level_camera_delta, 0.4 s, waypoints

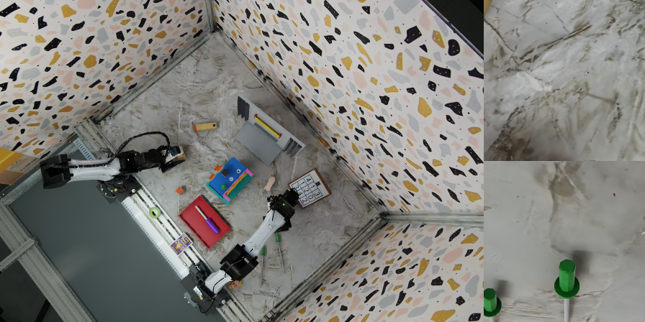R 146 1431 -64, 7 91 -41, 98 1 18, 35. L -266 1446 250, 73 62 27, 34 0 -94, 45. Camera 1508, 0 99 16, 100 0 0

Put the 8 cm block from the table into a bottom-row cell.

R501500500500501500501 L502499500500500499456
